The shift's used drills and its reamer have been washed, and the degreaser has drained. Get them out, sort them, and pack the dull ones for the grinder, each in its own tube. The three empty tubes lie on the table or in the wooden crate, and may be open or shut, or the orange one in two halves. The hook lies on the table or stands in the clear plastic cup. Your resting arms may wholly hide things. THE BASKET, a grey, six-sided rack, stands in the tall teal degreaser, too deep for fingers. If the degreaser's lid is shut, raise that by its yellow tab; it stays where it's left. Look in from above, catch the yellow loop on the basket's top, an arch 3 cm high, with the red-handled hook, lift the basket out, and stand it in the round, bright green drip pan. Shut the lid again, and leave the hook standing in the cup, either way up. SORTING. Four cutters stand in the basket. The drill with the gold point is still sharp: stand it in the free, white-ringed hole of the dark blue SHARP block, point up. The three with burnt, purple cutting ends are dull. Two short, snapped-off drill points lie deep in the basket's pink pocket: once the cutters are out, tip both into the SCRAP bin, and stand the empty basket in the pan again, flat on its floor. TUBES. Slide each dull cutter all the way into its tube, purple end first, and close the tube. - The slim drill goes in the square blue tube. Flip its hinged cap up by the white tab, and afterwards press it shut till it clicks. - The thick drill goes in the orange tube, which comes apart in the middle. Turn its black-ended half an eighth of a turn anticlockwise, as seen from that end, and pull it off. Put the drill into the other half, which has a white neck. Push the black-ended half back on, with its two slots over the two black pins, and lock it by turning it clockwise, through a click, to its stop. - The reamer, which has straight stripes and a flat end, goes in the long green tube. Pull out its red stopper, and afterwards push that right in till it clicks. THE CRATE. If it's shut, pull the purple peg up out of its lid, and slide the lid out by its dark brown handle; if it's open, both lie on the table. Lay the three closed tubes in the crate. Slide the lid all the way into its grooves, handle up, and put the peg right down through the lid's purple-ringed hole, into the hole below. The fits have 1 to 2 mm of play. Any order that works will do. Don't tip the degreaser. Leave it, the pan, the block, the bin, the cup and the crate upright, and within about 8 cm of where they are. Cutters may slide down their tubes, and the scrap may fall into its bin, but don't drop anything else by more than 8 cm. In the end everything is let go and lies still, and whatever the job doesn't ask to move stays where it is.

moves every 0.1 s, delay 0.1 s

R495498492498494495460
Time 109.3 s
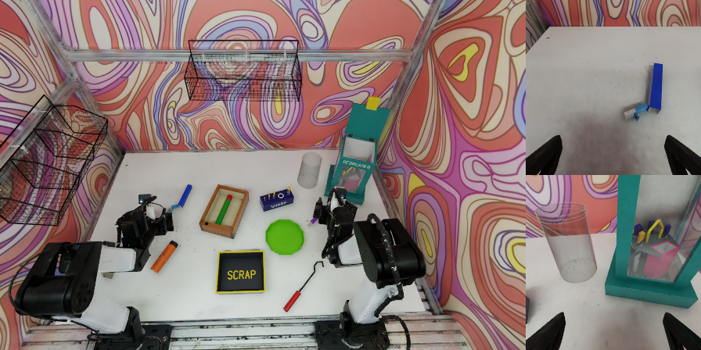C551 R565697383514527595599500486090 L408703375492546589600504507090

R490497483496488491460
R486495476494482487469
R485492475494479485489
R484496474492478483494
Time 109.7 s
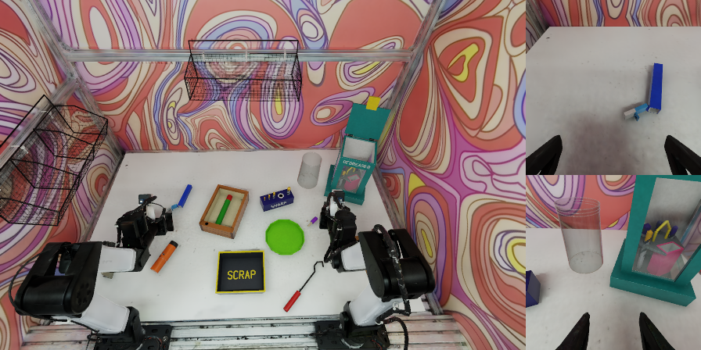C551 R563694378504529596600491498041 L408703375492546589600504507090

R482501472490477482500
R480506471488477482500
R481509470487476482500
R481512468487476482500
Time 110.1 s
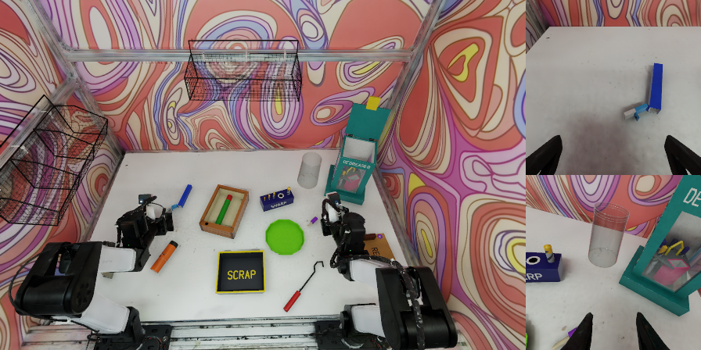C551 R558690370490534594595476519041 L408703375492546589600504507090

R482513467486476482500
R481511467487476482500
R481508468487476482500
R481504470488476483500
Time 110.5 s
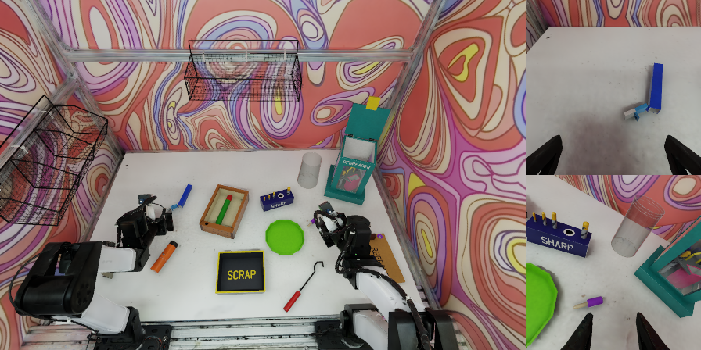C551 R553691361477545586583463542041 L408703375492546589600504507090

R482502469489476483500
R481504468489476483500
R481505466488476483500
R481506466489476483500
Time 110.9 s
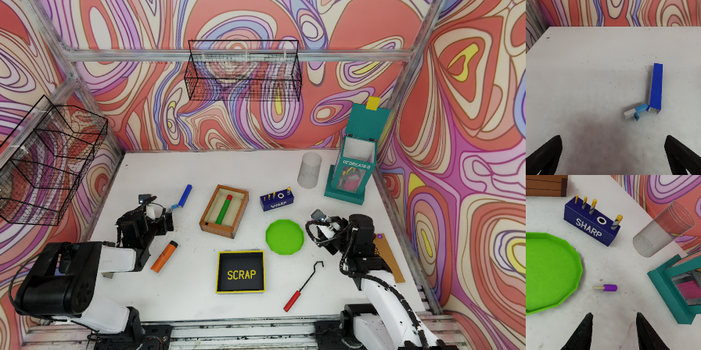C551 R549690352468558575563454562041 L408703375492546589600504507090

R480505465489475484500
R481507465490475484500
R482507465490476484500
R482507465490476484500
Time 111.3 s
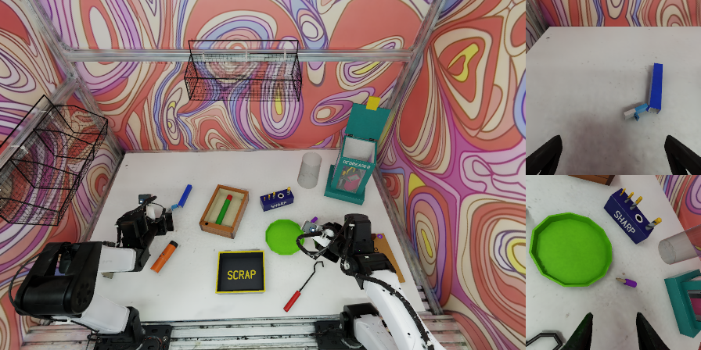C551 R544691345463569563543453577041 L408703375492546589600504507090

R484507466491477484500
R487508467491478484500
R489510467491478483500
R489512467491478483500
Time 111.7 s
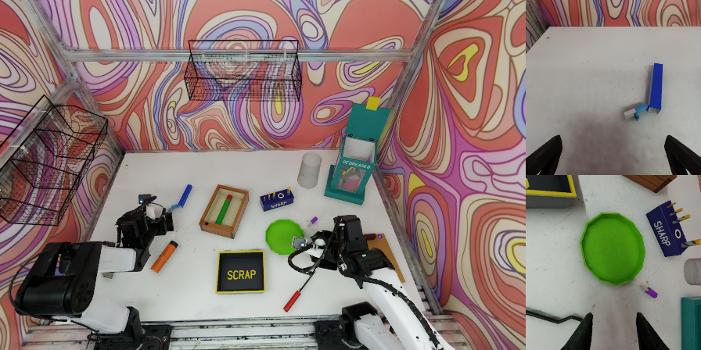C551 R538693335460578548516455588041 L408703375492546589600504507090

R490512468492479483500
R491514468492479483500
R492514469492480482500
R492513470493480483500
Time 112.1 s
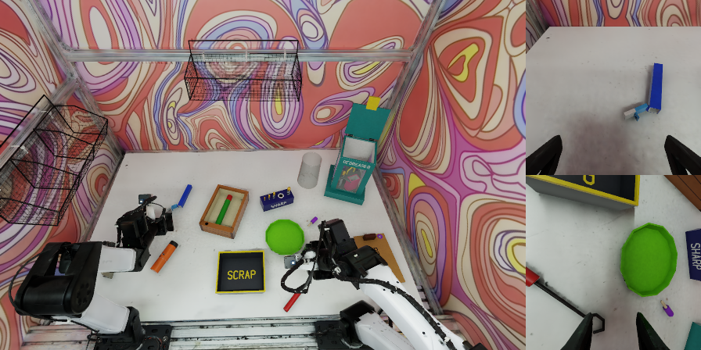C551 R533698326464587533488461591041 L408703375492546589600504507090

R492512471493481483500
R493512472493481483500
R493511472493481483500
R493511473493481483500
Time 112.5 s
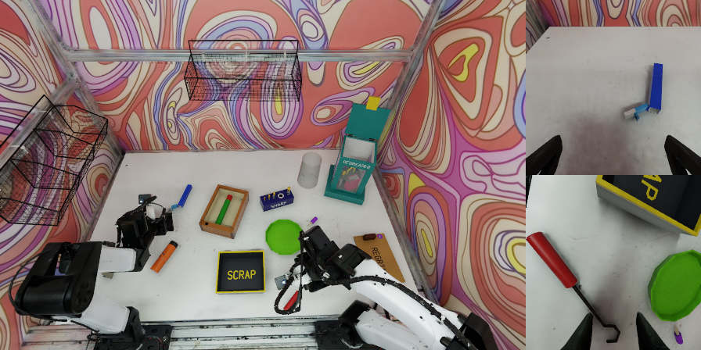C551 R528703316474595517459473587041 L408703375492546589600504507090

R494511472493481483500
R495510474494483484500
R496507477495485486500
R498505481495488488500
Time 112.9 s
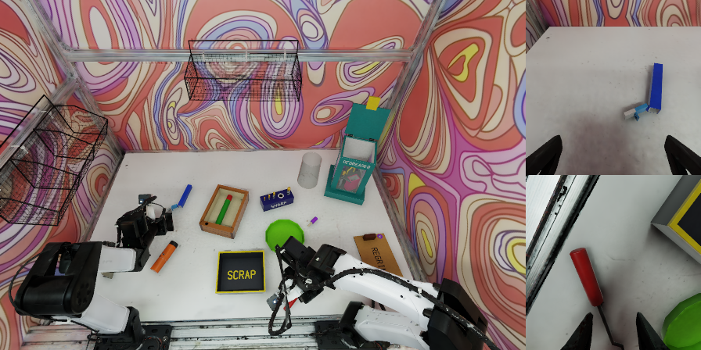C551 R524707309485599508441485579041 L408703375492546589600504507090

R501502488496493491500
R502501489497494492500
R502501489497494493500
R501501488497494493500
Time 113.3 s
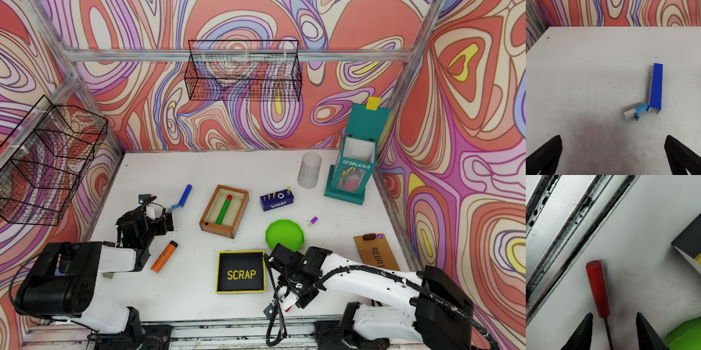C551 R523709306491599505434490574041 L408703375492546589600504507090

R502502489496494492500
R503501489496494492500
R502501489496494493500
R503500489497495493500
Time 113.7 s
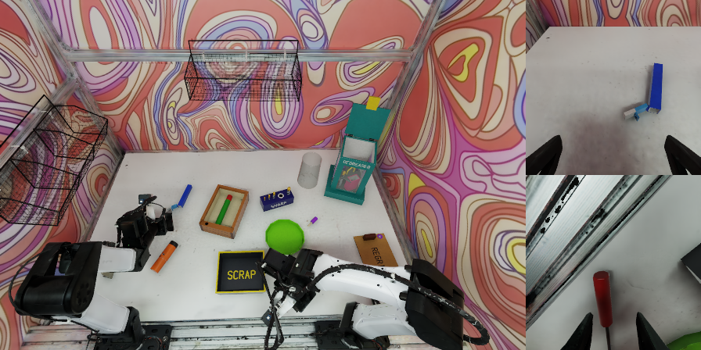C551 R521710303496600502429495570041 L408703375492546589600504507090

R505499492497497494500
R506498494498498495500
R507498496498499496500
R507498496498499496500
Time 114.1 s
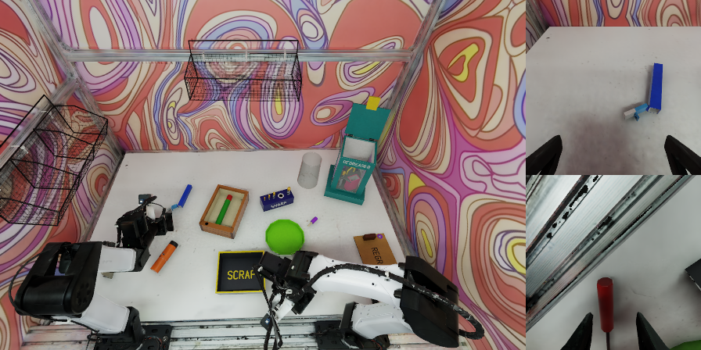C551 R521711302497600502427497569041 L408703375492546589600504507090

R507498496498499496500
R507498496498499496500
R506498496498499497500
R504498497
R502499498
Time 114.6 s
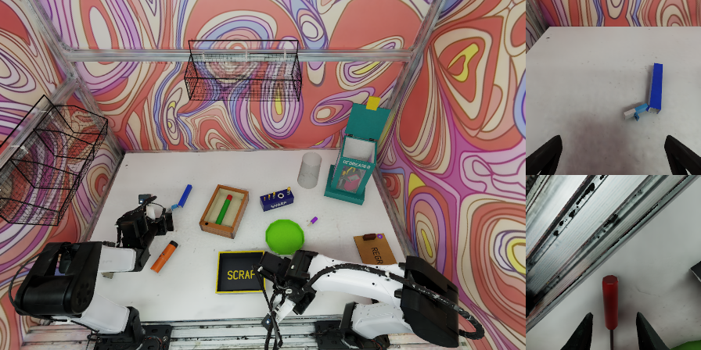C551 R523710302499600500427499569041 L408703375492546589600504507090

hold
hold
hold
hold
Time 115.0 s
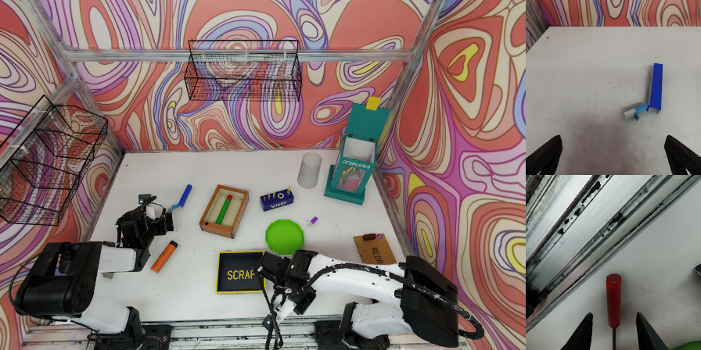C551 R523710302500600500427500568041 L408703375492546589600504507090

R500507500
R500511501
R500515501
R501514501
R501513501
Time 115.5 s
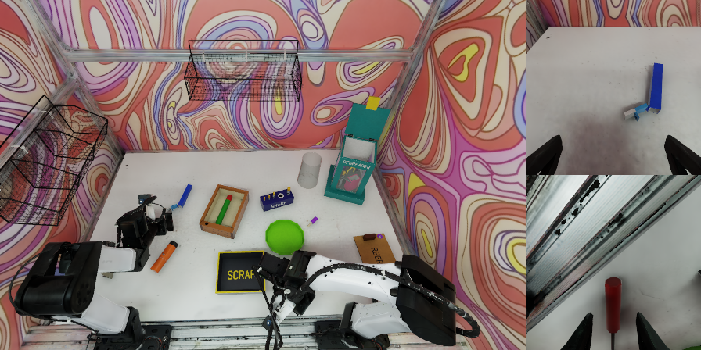C551 R523712302501600500426501567041 L408703375492546589600504507090

R500513501
R501514500
R502514500
R501513500
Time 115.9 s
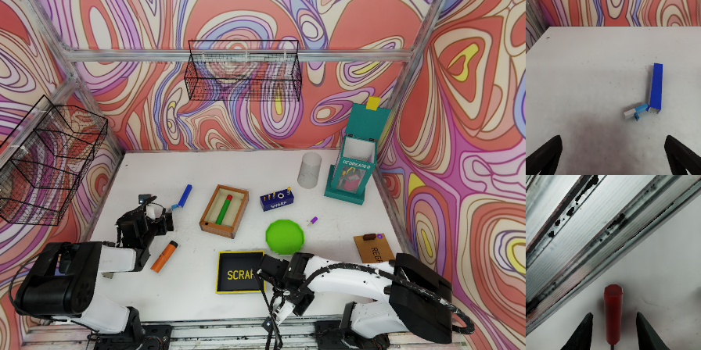C551 R523716302501600500426501567041 L408703375492546589600504507090

R500510500
R501508500
R501506500
R502505499
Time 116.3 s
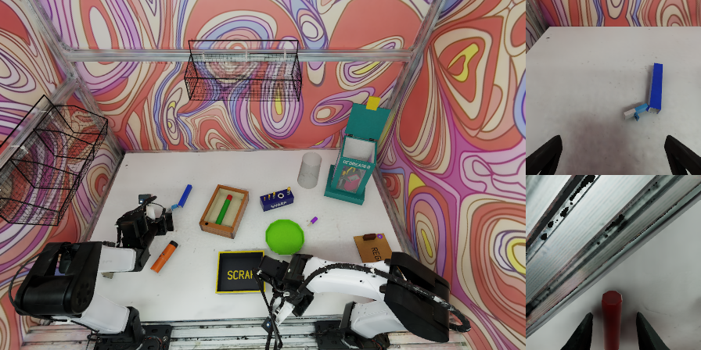C551 R522717302500600500426500567041 L408703375492546589600504507090

R503505499
R503505499
R503504499500501500460
R501502500500501500460
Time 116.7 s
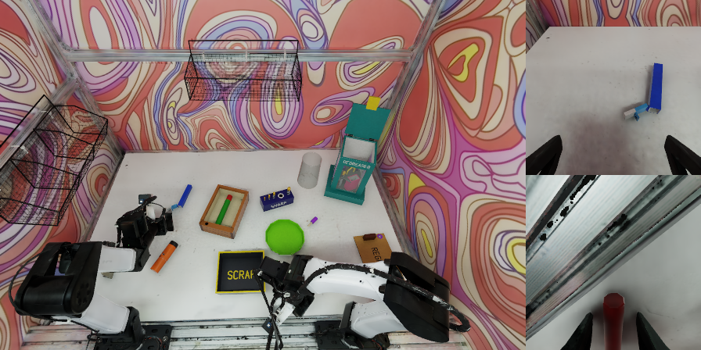C551 R523718301500600500426500567016 L408703375492546589600504507090

R500501500500501500483
R500500500500501500486
R500500500500501500486
R500500500500501500486
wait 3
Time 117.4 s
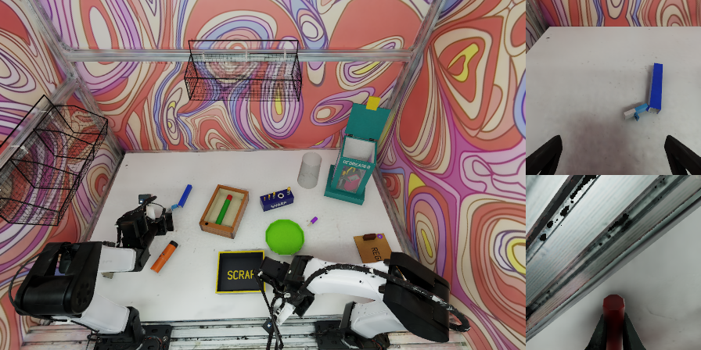C551 R523718301500600500426500567015 L408703375492546589600504507090

hold
R500478501
R501456501
R504444509504506503490
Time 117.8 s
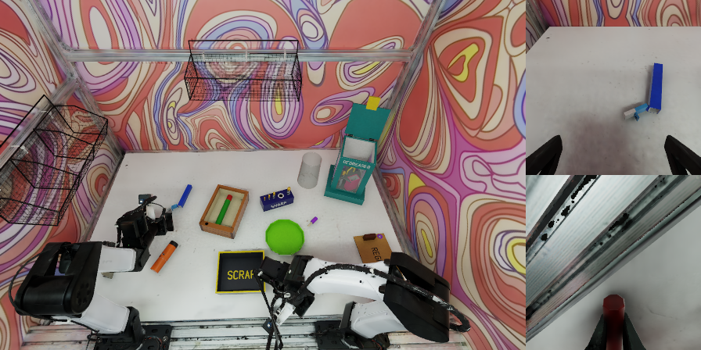C551 R522712302499600501427498568015 L408703375492546589600504507090

R509443516507510504490
R521455521509516503490
R526462525510518502490
R525464529512520503490
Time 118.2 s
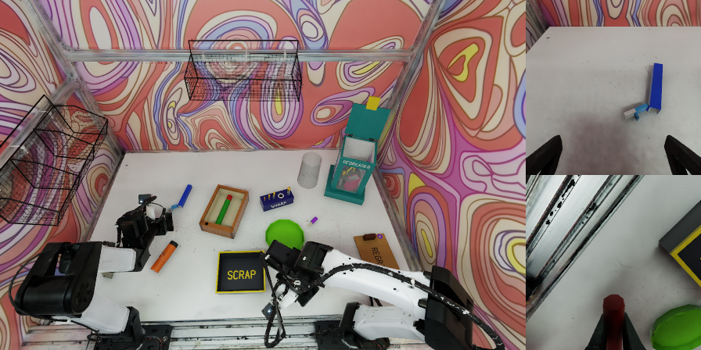C551 R524699308492599508437488577015 L408703375492546589600504507090

R522463531514520505490
R520462532515521506490
R519462532515521506490
R518461533515521507490
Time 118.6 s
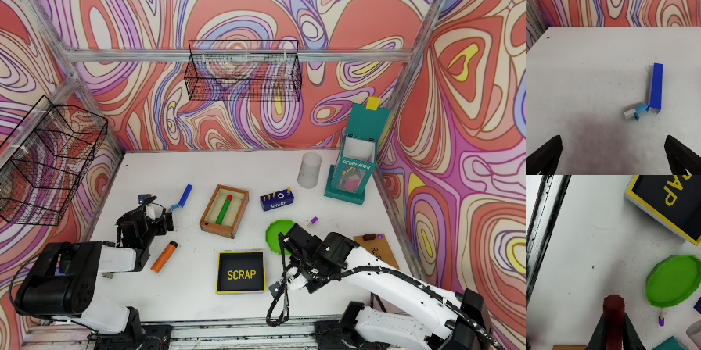C551 R531688318489596524459473587015 L408703375492546589600504507090

R517461534515521508490
R517461534516521508490
R516460533516521509490
R515459534517521509490
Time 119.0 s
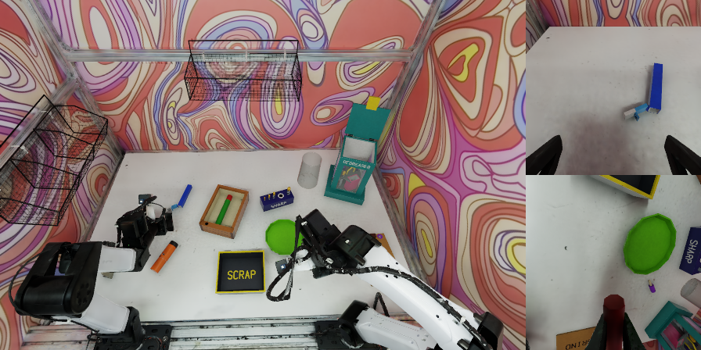C551 R536681326489593536479462590015 L408703375492546589600504507090

R515458536518522510490
R514457537519522511490
R514456538519522511490
R514454538520522512490
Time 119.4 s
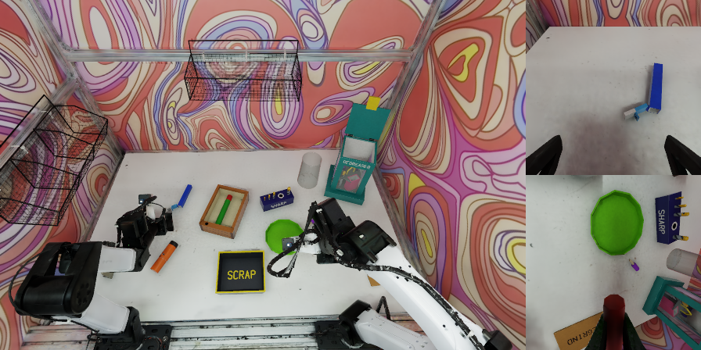C551 R541672334491587549502451587015 L408703375492546589600504507090

R514452538521522512490
R514452538521522512490
R515452538521523512490
R516451539521523513490
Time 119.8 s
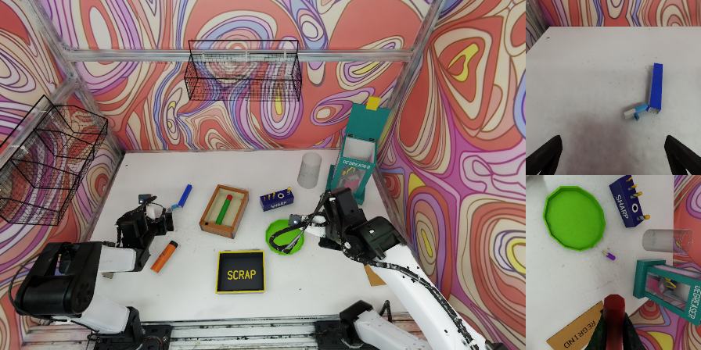C551 R546663343495578562525441577015 L408703375492546589600504507090

R516451539522523513490
R516450539522523513490
R516448538523523513490
R517446538523524513490
